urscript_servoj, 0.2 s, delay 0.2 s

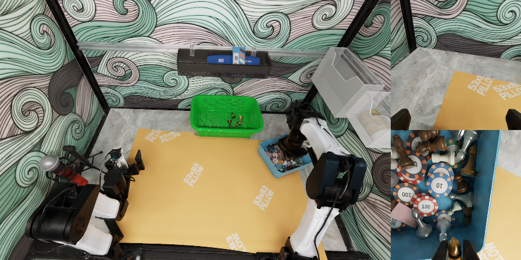R joints -7 117 101 -76 8 61, 380 -374 104, -4 -13 -99, -92 -38 8, 16. L joints -3 92 9 75 -11 -6, 358 317 120, 98 14 -12, 15 -99 8, 94. Camera -58 18 814, 63 2 -78, 4 -100 1
servoj([-0.1286, 2.0382, 1.7692, -1.3225, 0.1313, 1.0587]) # right
rq_move(211) # right
servoj([-0.0510, 1.5975, 0.1634, 1.3174, -0.1926, -0.0992]) # left
rq_move(0) # left

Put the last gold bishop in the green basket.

servoj([-0.1287, 2.0337, 1.7791, -1.3434, 0.1311, 1.0597]) # right
rq_move(255) # right
